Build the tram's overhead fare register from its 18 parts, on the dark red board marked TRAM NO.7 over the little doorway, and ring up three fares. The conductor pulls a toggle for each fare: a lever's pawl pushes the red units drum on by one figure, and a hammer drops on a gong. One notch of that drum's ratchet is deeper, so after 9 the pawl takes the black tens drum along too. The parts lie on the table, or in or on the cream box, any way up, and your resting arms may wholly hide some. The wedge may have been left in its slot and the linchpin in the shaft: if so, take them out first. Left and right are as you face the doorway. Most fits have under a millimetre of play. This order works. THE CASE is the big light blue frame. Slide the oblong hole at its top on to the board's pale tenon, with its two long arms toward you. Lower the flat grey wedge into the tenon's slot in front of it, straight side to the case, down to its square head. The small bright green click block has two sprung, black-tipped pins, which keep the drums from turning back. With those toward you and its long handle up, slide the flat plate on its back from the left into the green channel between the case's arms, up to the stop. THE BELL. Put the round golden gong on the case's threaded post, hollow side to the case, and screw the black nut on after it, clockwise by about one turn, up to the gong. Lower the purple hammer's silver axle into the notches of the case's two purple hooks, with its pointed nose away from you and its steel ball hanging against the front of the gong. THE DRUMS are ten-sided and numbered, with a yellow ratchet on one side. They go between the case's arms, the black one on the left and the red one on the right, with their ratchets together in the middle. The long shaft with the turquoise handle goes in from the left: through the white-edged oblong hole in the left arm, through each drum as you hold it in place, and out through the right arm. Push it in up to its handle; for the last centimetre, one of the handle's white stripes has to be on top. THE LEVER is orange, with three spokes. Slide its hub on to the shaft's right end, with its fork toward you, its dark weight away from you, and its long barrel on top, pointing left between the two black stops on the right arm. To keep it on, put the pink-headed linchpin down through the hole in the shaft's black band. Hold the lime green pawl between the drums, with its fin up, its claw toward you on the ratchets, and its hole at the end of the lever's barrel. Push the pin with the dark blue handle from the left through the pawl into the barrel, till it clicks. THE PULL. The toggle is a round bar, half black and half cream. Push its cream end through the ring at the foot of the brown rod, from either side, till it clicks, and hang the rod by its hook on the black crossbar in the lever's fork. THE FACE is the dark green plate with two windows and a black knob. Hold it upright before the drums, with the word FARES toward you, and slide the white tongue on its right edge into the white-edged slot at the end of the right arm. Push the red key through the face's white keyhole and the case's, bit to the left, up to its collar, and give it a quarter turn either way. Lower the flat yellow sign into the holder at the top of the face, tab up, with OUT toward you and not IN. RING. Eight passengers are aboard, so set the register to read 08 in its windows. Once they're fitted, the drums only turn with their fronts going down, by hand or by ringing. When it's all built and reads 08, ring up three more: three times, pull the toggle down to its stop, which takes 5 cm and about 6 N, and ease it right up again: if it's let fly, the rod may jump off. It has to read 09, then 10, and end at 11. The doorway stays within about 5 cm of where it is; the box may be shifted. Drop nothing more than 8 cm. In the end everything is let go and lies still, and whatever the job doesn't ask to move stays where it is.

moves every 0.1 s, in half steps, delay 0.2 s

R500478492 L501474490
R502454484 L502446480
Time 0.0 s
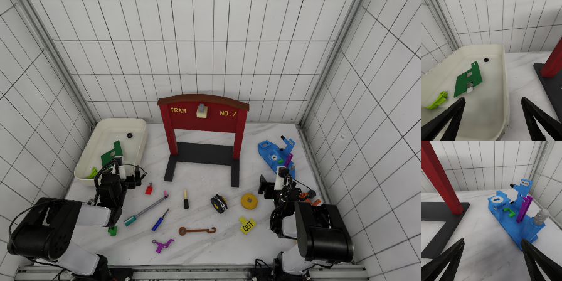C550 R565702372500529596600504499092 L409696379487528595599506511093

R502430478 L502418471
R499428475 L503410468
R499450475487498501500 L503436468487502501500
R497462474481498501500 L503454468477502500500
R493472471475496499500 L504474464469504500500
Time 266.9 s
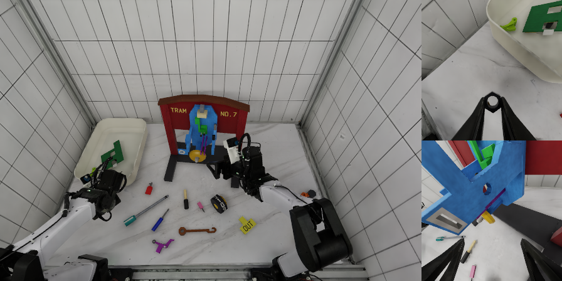C550 R504683379431540560572535559091 L393703340449579534566510575025

L495512540530490504490
L498506545531492502490
L497516541526492503490
L496508536522494502490
L499500539522494502490
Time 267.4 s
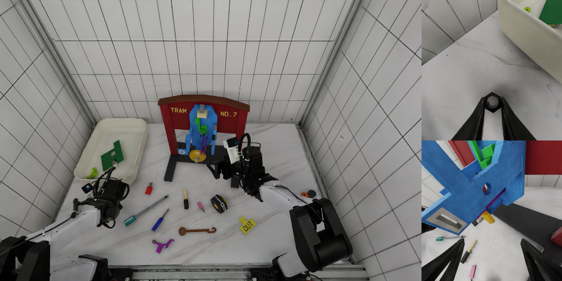C550 R504683379431540560572535559091 L391712339446577535562508578025

L500496537522494502490
L499500533520494502490
L498500529520494503490
L498498531520496503490
L498498531520496503490
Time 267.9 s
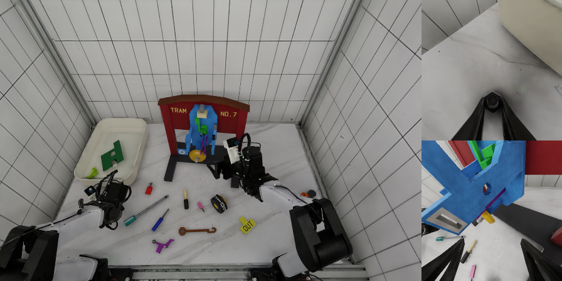C550 R504683379431540560572535559091 L391717339446576535561507579025

L500496531520496503490
L500494529516496502490
L501494525515498500490
L502494521513498499490
L503494519511498499490
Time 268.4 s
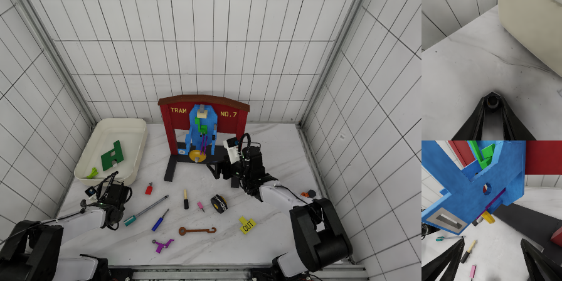C550 R504683379431540560572535559091 L390719341444574537560505580025

L503494518511498499490
L503494518511498499490
L504494516509498498490
L503494513509498498490
L501494511506498500490
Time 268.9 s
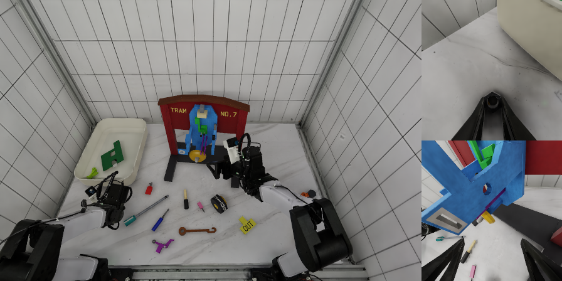C550 R504683379431540560572535559091 L390719342444573539560504580025

L502494507
L501496504
L499496504
L499496504
L499496502
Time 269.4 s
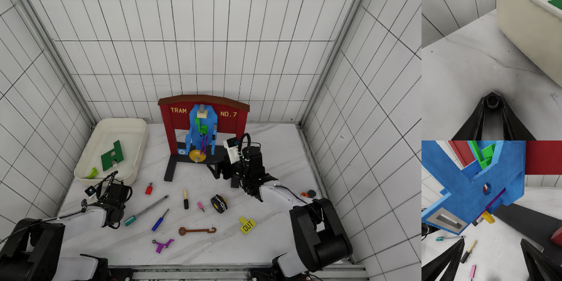C550 R504683379431540560572535559091 L391718343444573540559501581025

L499496502
L499496502
L499496502
hold
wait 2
L499498502500502500522
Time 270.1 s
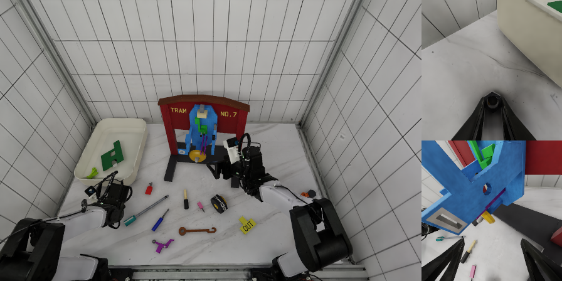C550 R504683379431540560572535559091 L390718343444572540559501581025

L500498500500502500522
L500500500500502500519
hold
hold
hold
hold
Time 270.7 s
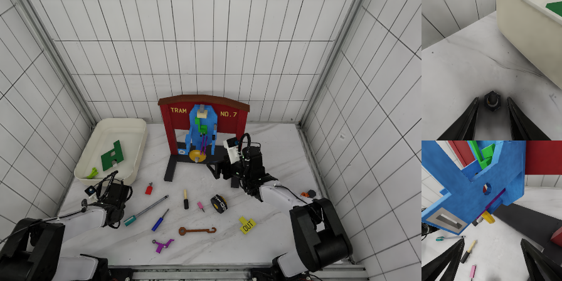C550 R504683379431540560572535559091 L390718343444572540559500581045

hold
hold
hold
hold
hold
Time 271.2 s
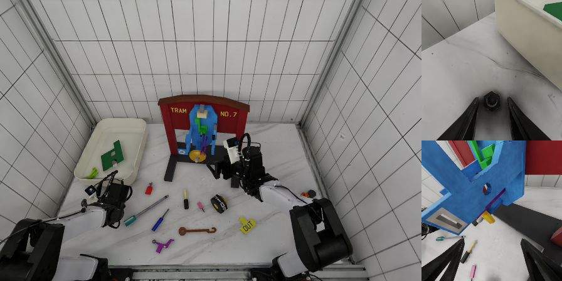C550 R504683379431540560572535559091 L391718343444572541559501580045

L501504496
L501504496
L501502496
hold
hold
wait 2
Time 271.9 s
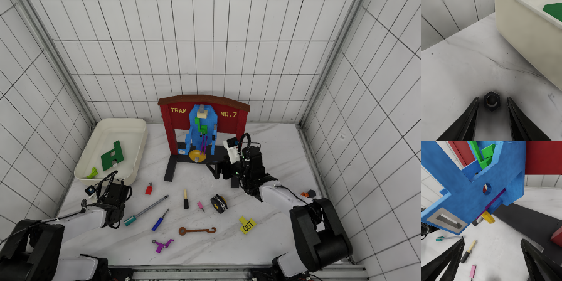C550 R504683379431540560572535559091 L391718343444572541559500580045

L508492492
L518482486
L523470484
L519460484
L514442487499492498500
L510428486499488498500
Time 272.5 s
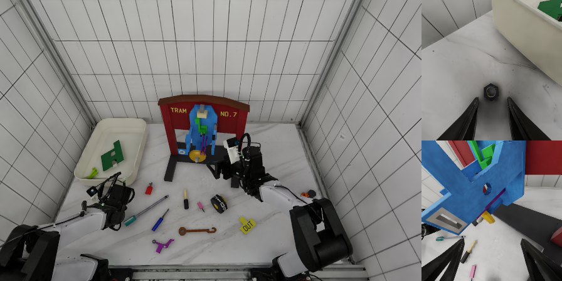C550 R504683379431540560572535559091 L393717342446573542561500579045

L502436486494478490500
L492454483490470483500
L486478482486466475500
L487494480485464471500
L490504483486464469500
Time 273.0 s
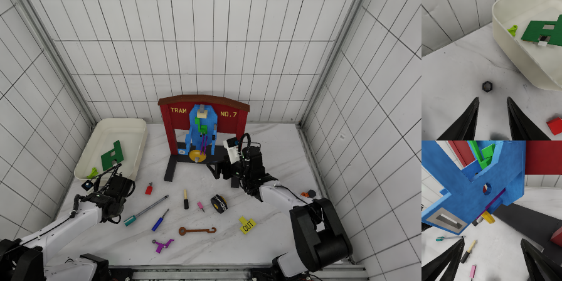C550 R504683379431540560572535559091 L396704342447575541556495582045

L496504486486464467500
L494504490489462466500
L496502493491462466500
L496504491491462466500
L496504491491462466500
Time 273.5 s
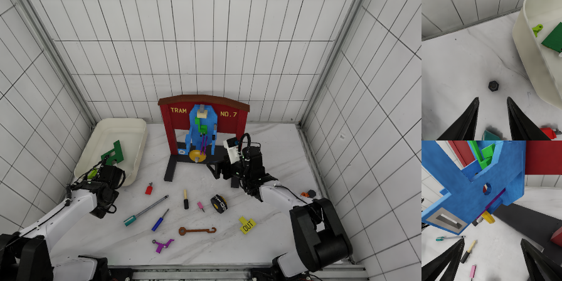C550 R504683379431540560572535559091 L392703340455586523532492594045

L498504491493462467500
L498504493493460467500
L500504494493462467500
L501504496495460467500
L502504499495462467500
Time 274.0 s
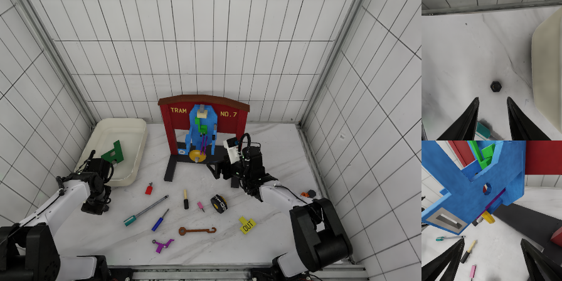C550 R504683379431540560572535559091 L390704339467594511508491599045

L504504499495462467500
L504506501494464469500
L506506502495466472500
L510506503495468474500
L511506505494470476500
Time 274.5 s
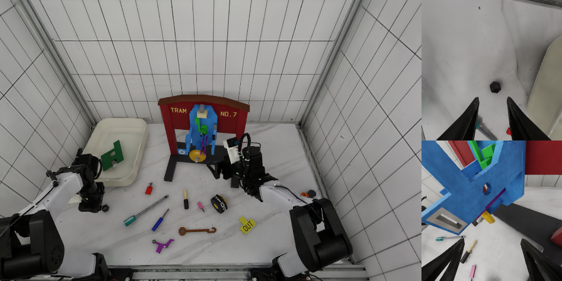C550 R504683379431540560572535559091 L388705340482598504484493598045

L512506510496474478500
L511508511495476480500
L511508511497478482500
L513510512497478482500
L510506507496482486500
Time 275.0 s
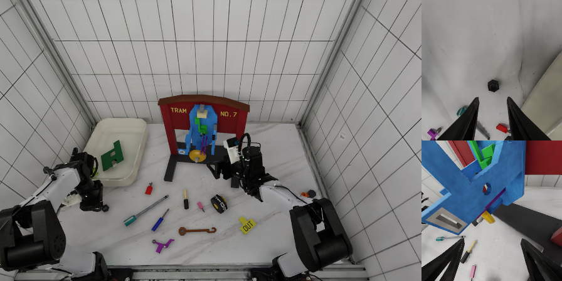C550 R504683379431540560572535559091 L389707342492600501469496595045

L507502506496488491500
L503498505498492493500
L503498503498494493500
L501498502497494495500
L501498502497494495500
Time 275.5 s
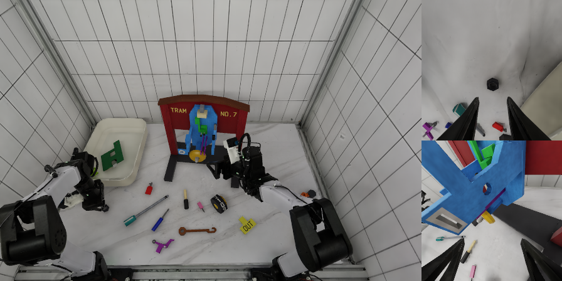C550 R504683379431540560572535559091 L390708342497600500463498593045

L502498501497496497500
L503500497
L502500494
L501500496
hold
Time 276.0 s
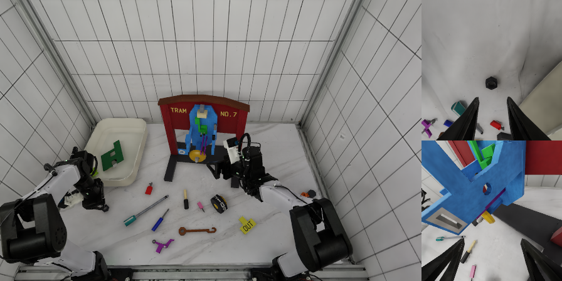C550 R504683379431540560572535559091 L390708343498600500461499592045

hold
hold
L500512500501498498500
L500522500
L500530500
L501538498502496499500
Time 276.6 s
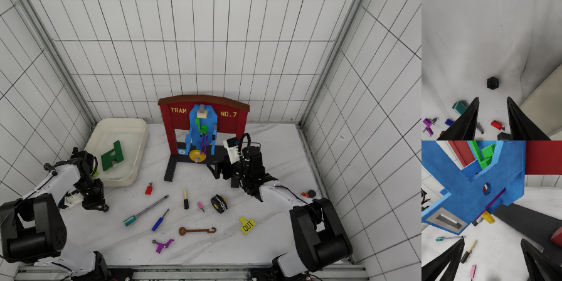C550 R504683379431540560572535559091 L390708343499600499460501592045

L502540499
L502538501
L501526502
L501524502
L502524501
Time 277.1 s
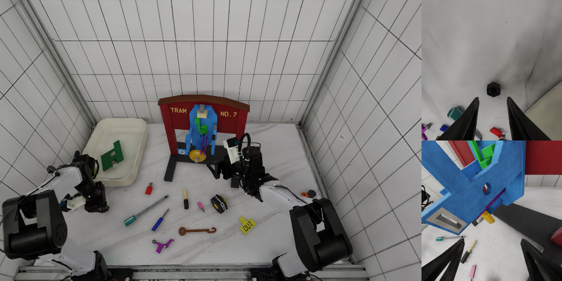C550 R504683379431540560572535559091 L390713343500600499459501591045

L504528499
L504528499
L504528499
L504522499
L505516497
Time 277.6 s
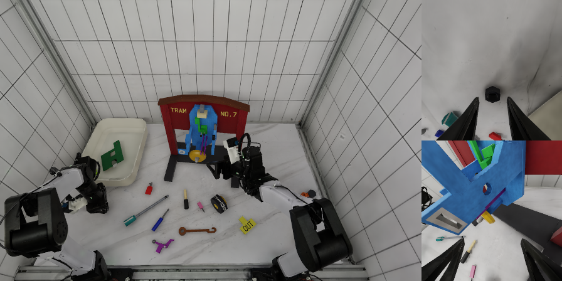C550 R504683379431540560572535559091 L390716343500600499458501591045

L503512497
L503512497
L505510495
L504510495
L504508495
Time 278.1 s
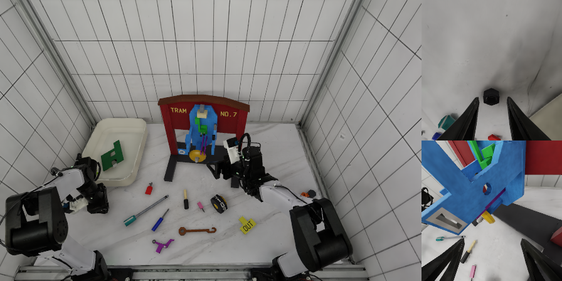C550 R504683379431540560572535559091 L390717343500600500458500591045

L502504499
hold
hold
hold
hold
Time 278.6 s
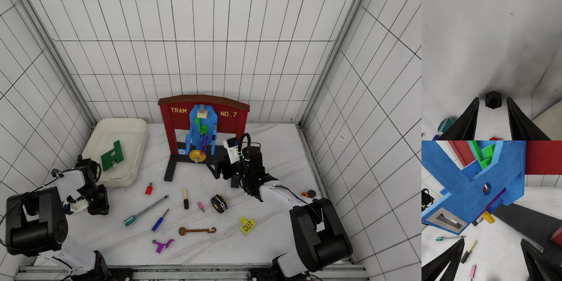C550 R504683379431540560572535559091 L391719343500600500458500591045

hold
L500500500500502500460
L500500500500502500460
L500500500500502500474
L500500500500502500476
L500500500500502500476
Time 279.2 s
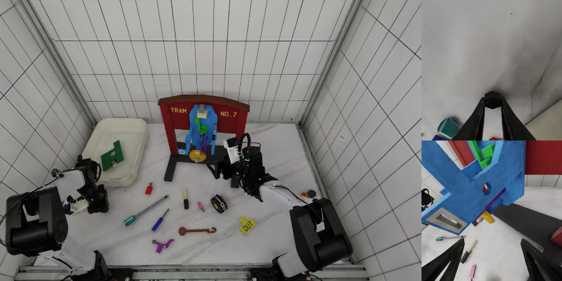C550 R504683379431540560572535559091 L391719343500600500458500591025

L500500500500502500476
hold
hold
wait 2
R513514499 L501484498
R525530499499500498500 L501470498
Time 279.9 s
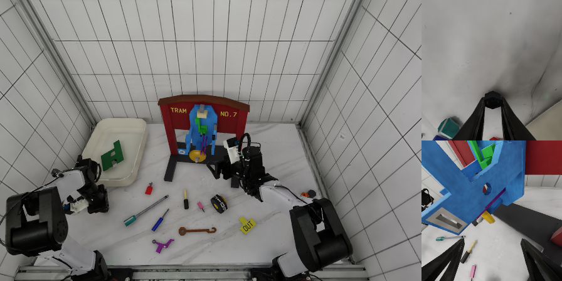C550 R505683379431540561572535559091 L391719343500600500459500591025

R551540496 L503450497
R566542494 L506430500503502505490
R571532491 L518422501509510513490
R568520488504492499500 L533426493513516522490
R552506485506490500500 L542438483515518529490
R540500484508490502500 L540448476518518534490
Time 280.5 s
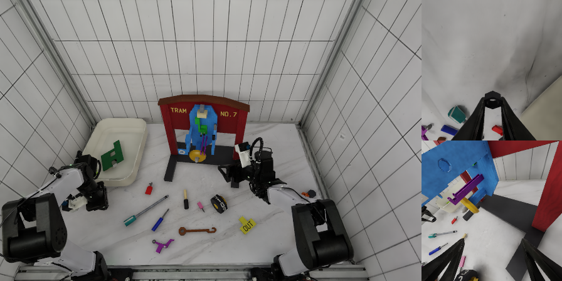C550 R518690379435543562576536554091 L393711343498600502463497593025

R517496482506490502500 L535460470521516535490
R502492484506490502500 L533464472527516537490
R493486488506490502500 L529464479534516534490
R494488490506492502500 L528464489539516532490
R496490493504494501500 L524466503544514527490
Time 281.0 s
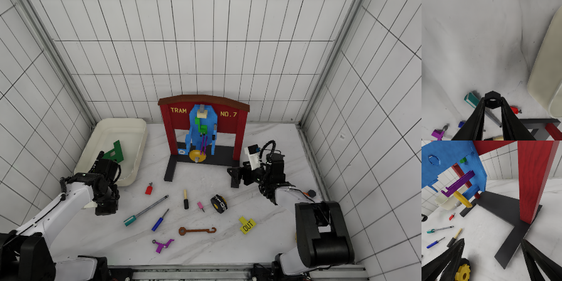C550 R525692378434542562575536555091 L405703339485598516483482597025

R498490493504496499500 L526468509547514524490
R497492495 L533468522551512516490
R499496496 L541464532553512511490
R499502496 L552462546557510505490
R501506498 L562458555558510500490
